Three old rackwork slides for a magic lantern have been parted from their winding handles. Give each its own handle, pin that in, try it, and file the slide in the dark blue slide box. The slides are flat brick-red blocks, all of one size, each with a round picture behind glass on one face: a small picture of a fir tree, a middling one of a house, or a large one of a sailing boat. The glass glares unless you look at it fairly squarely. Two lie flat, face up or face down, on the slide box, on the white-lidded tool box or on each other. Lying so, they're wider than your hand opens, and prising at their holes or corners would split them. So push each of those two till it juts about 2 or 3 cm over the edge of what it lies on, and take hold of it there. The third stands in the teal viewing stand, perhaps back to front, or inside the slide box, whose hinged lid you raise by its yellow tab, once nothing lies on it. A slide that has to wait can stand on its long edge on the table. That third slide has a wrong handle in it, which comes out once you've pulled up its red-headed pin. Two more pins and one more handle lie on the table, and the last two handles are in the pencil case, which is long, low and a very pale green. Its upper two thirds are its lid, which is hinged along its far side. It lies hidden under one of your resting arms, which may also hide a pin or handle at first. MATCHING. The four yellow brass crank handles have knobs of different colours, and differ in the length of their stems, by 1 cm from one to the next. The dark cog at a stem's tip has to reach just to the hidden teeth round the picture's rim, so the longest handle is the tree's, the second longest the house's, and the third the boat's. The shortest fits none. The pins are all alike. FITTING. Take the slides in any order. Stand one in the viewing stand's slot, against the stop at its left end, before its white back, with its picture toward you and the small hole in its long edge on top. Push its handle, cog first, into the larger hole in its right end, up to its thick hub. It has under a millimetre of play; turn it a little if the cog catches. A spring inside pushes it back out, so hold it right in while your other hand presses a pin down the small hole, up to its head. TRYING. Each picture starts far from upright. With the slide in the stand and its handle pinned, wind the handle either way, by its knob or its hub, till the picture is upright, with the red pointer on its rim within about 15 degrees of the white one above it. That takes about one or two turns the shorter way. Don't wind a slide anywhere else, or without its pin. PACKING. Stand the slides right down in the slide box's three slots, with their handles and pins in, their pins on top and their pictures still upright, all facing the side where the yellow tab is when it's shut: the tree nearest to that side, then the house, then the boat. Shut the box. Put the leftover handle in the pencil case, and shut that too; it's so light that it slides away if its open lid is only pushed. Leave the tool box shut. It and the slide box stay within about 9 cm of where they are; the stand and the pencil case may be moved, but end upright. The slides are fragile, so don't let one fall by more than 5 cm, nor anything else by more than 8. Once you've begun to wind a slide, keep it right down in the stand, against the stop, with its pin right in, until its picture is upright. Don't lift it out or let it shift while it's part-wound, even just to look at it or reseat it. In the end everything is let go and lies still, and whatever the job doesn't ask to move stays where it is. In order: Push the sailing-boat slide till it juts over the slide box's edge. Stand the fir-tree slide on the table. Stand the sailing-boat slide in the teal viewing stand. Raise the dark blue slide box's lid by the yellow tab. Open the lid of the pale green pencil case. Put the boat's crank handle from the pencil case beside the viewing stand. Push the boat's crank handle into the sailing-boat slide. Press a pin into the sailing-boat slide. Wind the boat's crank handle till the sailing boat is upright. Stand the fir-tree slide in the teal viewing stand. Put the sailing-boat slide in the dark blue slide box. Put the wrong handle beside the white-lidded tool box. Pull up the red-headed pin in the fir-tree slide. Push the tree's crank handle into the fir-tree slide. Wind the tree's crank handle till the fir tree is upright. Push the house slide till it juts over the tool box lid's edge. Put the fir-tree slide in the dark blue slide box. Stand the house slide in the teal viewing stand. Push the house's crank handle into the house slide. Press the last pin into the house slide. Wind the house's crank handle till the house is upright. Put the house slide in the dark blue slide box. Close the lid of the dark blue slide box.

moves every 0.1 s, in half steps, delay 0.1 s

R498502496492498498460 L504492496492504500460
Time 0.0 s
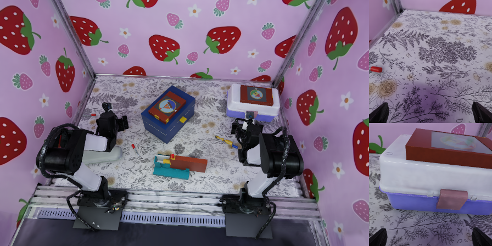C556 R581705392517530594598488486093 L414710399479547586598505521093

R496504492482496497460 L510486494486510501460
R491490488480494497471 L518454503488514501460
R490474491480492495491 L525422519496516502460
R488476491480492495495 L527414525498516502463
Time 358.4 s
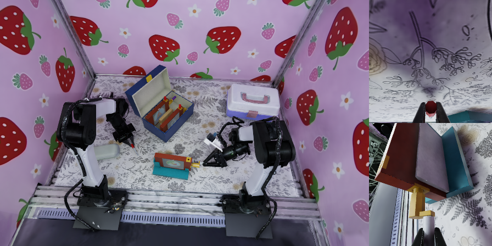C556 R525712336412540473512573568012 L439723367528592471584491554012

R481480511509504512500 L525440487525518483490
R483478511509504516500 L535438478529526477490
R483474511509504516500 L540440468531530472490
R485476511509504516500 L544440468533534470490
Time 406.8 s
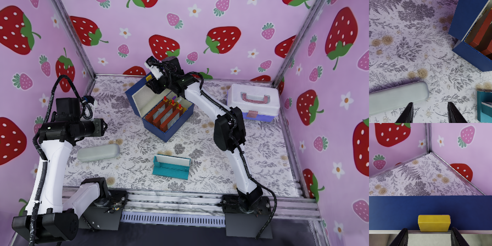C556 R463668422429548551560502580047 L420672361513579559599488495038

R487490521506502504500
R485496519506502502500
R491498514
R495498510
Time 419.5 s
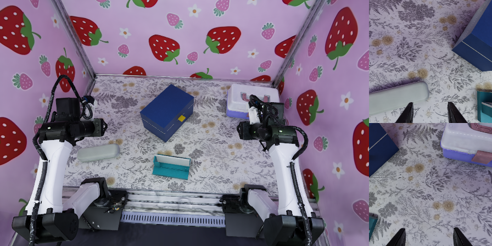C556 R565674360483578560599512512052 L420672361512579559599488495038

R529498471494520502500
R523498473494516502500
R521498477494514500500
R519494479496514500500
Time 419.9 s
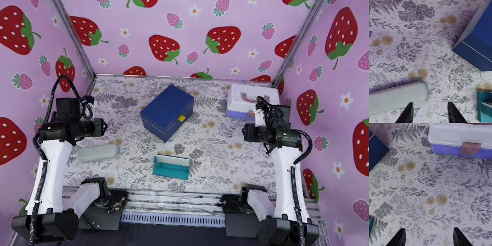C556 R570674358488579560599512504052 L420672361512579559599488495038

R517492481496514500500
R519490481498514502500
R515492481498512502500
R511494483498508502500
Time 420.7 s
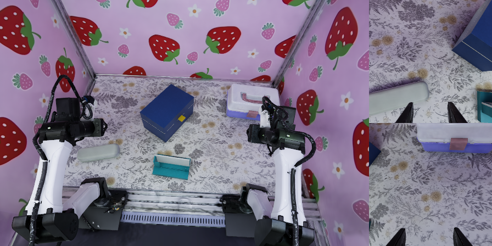C556 R574673355492580559599512496052 L420672361512579559599488495038

R498496492
R500496494
hold
hold
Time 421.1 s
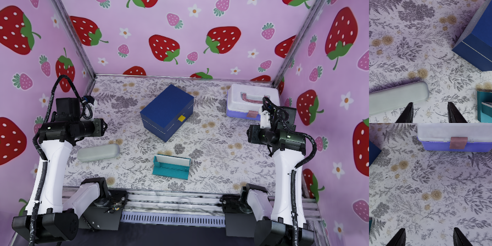C556 R574673354492580559599512496052 L420672361512579559599488495038

hold
hold
hold
hold
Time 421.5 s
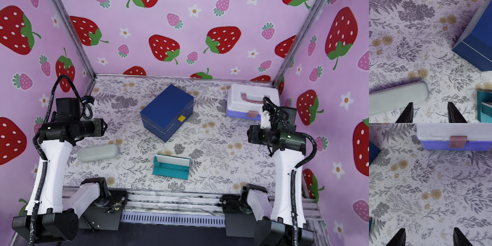C556 R574673354493580559599513495052 L420672361512579559599488495038

hold
hold
hold
hold
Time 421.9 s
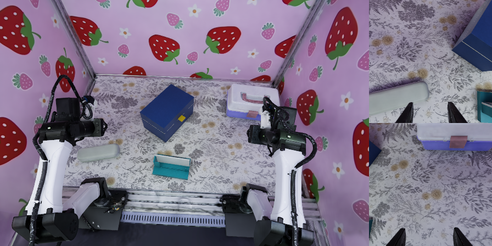C556 R574673354492580559599513495052 L420672361512579559599488495038

hold
hold
hold
hold
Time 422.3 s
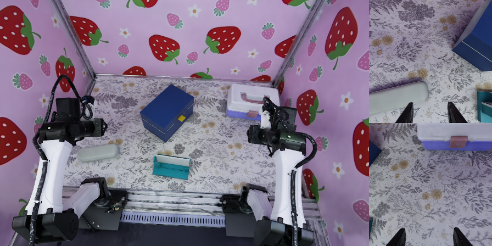C556 R574673354492580559599513495052 L420672361512579559599488495038

hold
hold
hold
hold
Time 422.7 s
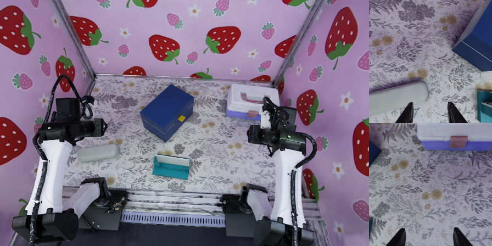C556 R574673354492580559599513495052 L420672361512579559599488495038

done
